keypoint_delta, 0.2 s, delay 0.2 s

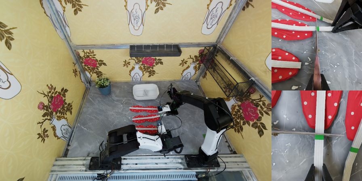R 239 805 450, -25 97 -2, -13 -1 99, 11. L 179 784 312, 17 58 80, 94 -34 5, 9. Camera 851, -1 75 66, 100 2 0

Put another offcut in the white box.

R501502499495498509498498486 L505518491490496505508490506
